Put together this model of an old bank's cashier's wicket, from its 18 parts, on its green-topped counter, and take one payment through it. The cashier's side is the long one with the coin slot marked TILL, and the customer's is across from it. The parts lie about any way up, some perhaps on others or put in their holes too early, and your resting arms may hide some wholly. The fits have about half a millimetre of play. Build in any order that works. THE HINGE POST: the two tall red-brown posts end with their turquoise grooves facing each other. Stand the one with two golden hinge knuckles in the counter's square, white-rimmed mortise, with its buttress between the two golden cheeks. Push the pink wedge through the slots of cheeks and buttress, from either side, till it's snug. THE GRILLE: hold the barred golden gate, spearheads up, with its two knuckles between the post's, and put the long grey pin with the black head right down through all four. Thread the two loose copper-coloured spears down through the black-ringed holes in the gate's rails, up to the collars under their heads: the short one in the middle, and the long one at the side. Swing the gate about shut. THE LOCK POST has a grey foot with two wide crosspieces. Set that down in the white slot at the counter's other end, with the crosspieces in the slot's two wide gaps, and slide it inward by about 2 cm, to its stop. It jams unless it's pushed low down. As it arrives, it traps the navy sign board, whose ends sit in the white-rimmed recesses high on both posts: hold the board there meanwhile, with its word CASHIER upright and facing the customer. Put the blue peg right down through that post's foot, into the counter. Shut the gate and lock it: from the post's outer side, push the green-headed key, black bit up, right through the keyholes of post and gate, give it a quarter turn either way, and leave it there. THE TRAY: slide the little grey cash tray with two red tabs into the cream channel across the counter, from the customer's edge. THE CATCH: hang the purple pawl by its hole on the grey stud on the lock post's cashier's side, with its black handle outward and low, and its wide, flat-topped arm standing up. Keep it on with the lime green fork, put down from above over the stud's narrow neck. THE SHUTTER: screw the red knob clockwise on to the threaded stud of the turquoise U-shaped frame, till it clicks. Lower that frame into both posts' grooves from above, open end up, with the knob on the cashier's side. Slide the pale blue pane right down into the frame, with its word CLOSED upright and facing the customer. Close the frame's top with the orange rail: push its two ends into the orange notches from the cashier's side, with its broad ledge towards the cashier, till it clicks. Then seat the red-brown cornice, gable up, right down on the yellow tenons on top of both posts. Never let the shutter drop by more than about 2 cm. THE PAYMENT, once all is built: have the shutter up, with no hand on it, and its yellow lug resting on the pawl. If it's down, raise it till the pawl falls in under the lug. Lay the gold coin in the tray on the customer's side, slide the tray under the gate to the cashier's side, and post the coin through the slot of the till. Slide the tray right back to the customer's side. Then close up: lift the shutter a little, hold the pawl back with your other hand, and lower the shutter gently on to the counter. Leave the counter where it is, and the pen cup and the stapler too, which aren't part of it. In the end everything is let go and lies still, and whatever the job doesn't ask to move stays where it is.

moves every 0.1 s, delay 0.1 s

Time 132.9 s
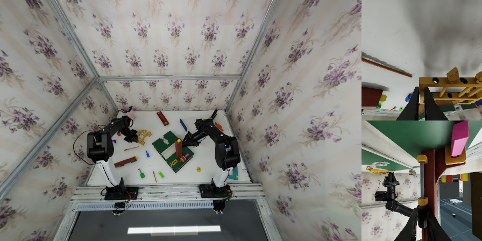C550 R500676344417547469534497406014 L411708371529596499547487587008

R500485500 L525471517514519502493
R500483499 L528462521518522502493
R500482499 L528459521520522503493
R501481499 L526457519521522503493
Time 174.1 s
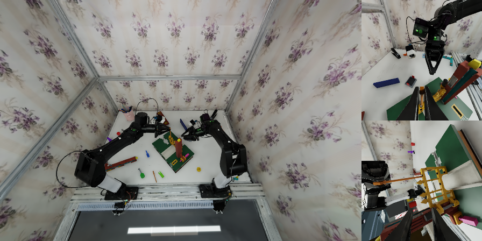C550 R503670357410544496544590500030 L483654363595526516517497402008

L499514500
L499519500
L499520500
L500521501
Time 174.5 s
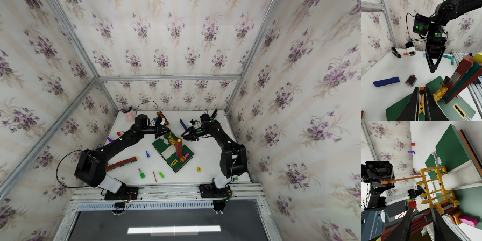C550 R503670357410544496544590500030 L482657363595525517518497402008

L500523502
L501524502
L501525502
L500524502
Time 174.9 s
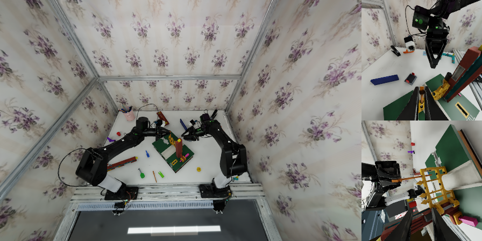C550 R503670357410544496544590500030 L482663363595525517518497402008

L500524501
L500517501
L500516501
L500515501
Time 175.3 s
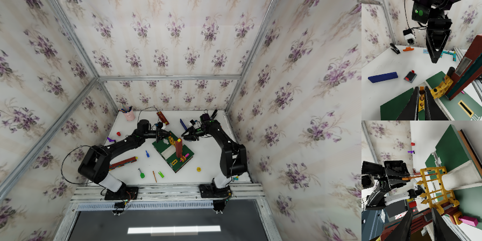C550 R503670357410544496544590500030 L482668363595525517518498402008

L500518501
L500516501
L500514500
L500513500
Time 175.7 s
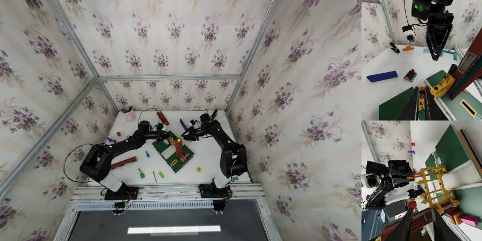C550 R503670357410544496544590500030 L483672363595524517518498402008

L499514500
L499516500
L499518500498498501493
L499518499497498502493
